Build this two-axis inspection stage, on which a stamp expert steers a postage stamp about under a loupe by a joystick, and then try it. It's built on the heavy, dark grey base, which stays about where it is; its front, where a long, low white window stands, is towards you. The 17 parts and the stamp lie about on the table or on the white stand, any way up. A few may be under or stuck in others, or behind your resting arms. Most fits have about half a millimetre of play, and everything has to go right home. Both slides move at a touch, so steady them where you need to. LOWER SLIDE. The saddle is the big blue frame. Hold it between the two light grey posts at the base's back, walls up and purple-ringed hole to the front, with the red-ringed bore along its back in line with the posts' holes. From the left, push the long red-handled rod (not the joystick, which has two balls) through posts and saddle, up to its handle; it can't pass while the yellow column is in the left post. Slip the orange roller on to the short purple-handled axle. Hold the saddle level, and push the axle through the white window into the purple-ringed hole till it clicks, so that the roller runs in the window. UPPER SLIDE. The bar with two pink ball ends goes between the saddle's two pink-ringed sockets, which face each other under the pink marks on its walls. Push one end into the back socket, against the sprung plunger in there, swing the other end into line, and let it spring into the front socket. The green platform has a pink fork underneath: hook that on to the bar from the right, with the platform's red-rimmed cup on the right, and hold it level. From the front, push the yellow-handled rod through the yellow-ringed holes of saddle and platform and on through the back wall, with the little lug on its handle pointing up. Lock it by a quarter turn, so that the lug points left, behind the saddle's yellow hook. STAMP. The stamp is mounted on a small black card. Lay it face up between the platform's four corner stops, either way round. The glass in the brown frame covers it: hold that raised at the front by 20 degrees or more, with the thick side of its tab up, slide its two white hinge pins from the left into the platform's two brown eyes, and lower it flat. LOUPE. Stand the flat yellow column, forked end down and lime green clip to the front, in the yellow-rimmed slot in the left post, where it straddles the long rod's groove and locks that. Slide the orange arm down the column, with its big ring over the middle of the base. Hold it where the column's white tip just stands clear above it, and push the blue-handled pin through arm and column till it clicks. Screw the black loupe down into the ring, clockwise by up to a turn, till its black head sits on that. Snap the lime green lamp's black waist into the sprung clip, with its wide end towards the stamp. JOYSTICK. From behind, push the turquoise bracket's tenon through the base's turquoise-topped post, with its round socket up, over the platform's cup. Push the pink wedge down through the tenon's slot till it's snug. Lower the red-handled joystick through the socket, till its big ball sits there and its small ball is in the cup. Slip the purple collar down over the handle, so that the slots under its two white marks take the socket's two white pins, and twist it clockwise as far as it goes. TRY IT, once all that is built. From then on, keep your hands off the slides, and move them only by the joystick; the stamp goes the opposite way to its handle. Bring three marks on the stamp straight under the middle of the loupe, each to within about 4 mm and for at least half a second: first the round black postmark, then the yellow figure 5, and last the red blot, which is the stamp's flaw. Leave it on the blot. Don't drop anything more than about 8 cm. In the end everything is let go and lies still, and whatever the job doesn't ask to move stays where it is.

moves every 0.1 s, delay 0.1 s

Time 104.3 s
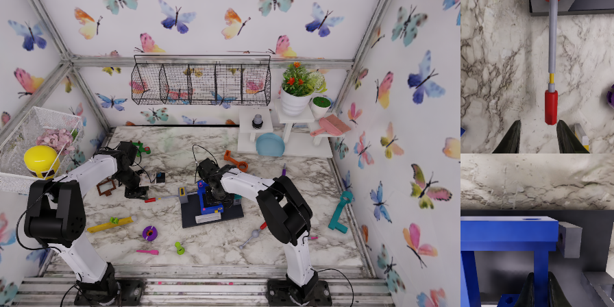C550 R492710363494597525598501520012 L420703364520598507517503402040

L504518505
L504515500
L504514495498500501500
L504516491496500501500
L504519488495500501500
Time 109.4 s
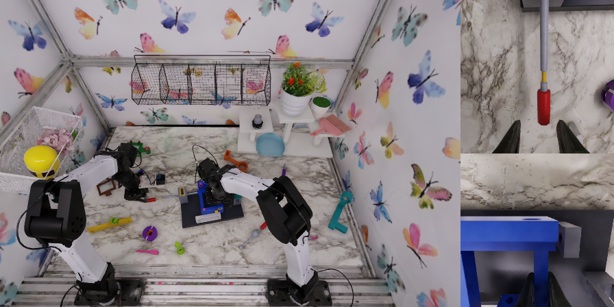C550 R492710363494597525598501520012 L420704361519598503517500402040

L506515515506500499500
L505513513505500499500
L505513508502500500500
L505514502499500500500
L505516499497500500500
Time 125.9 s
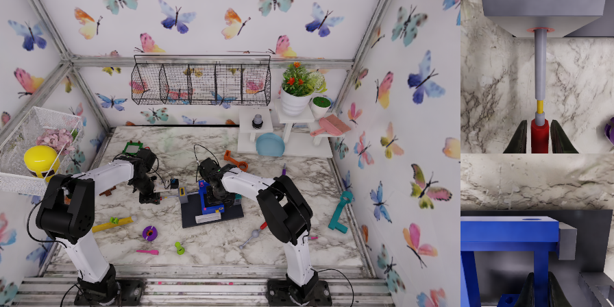C550 R493710363494597524598501519012 L430711361515599504520500402027

hold
hold
L497492494497500501500
L495485488495500502500
L496481495498500501500
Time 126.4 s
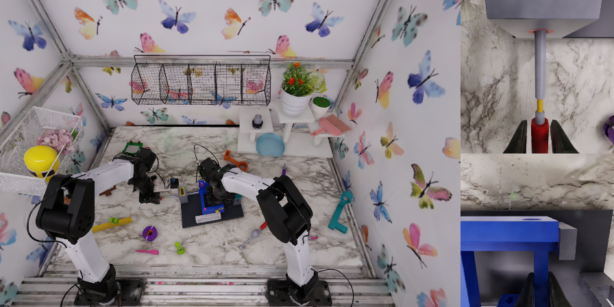C550 R493710363494597524598501519012 L430710361515599502520499402027

L497480501502500500500
L498484503503500500500
L499489502503500500500
L498493500
L498495500
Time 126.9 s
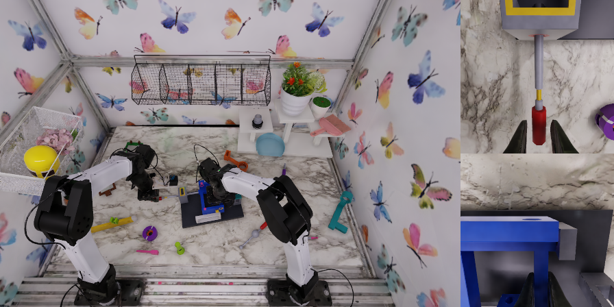C550 R493710363494597524598501519012 L430706361515599502520499402027

L498495500
L498495500
L498495500
L498496500
hold
L498501499
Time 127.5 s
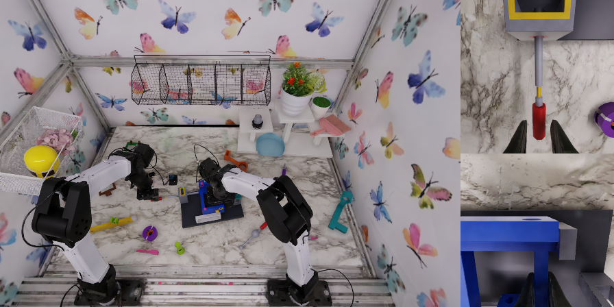C550 R493710363494597524598501519012 L430704361516599504519500402027

L499502500
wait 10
L503497498500502493509
L505493497501504486509
L503493497501503487510
L501493498502501490506
L501492500503500493500
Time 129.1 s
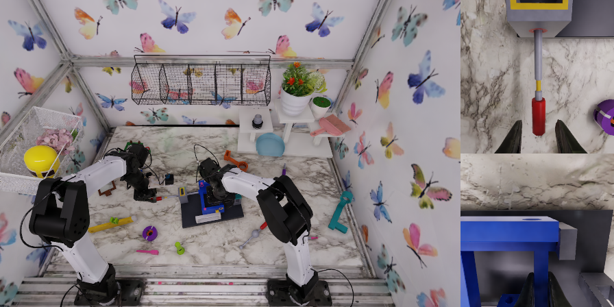C550 R493710363494597524598501519012 L428704361522598503519498402039

L502493500503500495500
L502494500502500496500
L504495500502501496500
L505495499502501496500
L505495499502501497500
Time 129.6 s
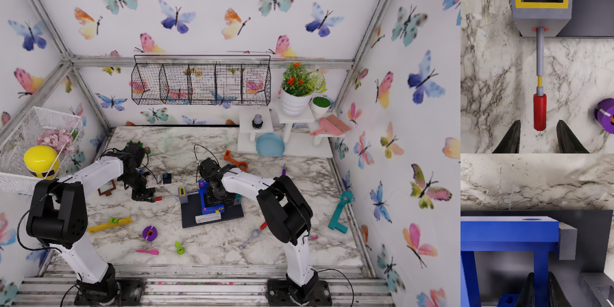C550 R493710363494597524598501519012 L427703361524597504520499402040

L504496499502501497500
L504496500501501497500
L503498500
hold
hold
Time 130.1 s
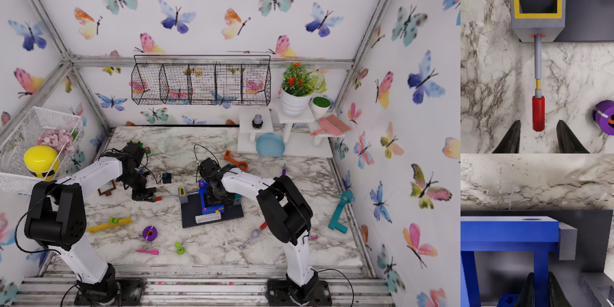C550 R493710363494597524598501519012 L428702361527596505519500402040

hold
hold
L499504500500500502500
L499507500500500503500
L501512504502500503500
L502515508504499503500
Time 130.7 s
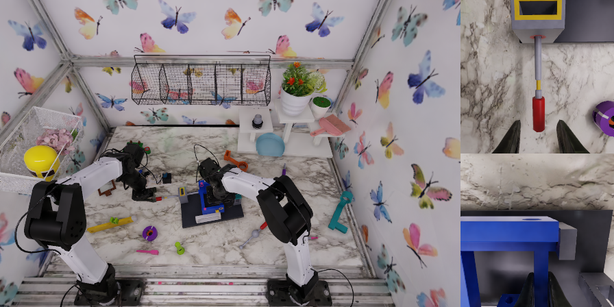C550 R493710363494597524598501519012 L428703361527596505519500402040

L502516511505499502500
L502513510504499502500
L502512506501499503500
L502514501498499503500
L501516496496499503500
